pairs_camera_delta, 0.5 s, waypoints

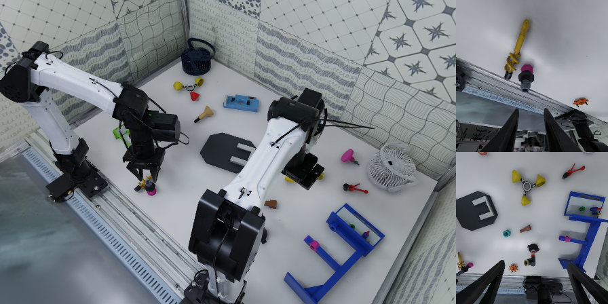R 153 52 764, 15 47 87, 75 52 -41, 89. L -232 75 899, -4 80 60, 99 9 -6, 37. Camera 856, 0 -62 -79

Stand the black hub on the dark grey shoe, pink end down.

R: position x=+0 y=+0 z=+0 | L: position x=-10 y=-15 z=+17 rotation rx=+0.5 ry=+0.7 rz=+0.0 grip=-1
